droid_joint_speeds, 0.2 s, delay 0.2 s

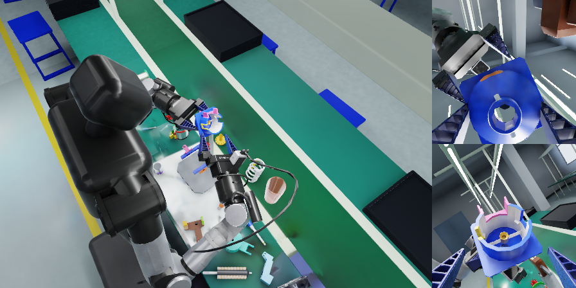R joints -1 -30 -6 -119 -126 62 -132, 324 -78 416, 33 91 24, 83 -16 -53, 100. L joints -6 36 -12 -123 120 41 -11, 330 -3 409, 30 -95 10, 95 31 7, 76. Camera 26 -536 1228, 29 45 -84, 83 -55 0

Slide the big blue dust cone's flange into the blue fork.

[0.00, 0.01, -0.01, 0.00, 0.01, 0.01, 0.01, 0.03, 0.00, 0.00, 0.00, 0.00, 0.00, 0.00, 0.00, 0.41]
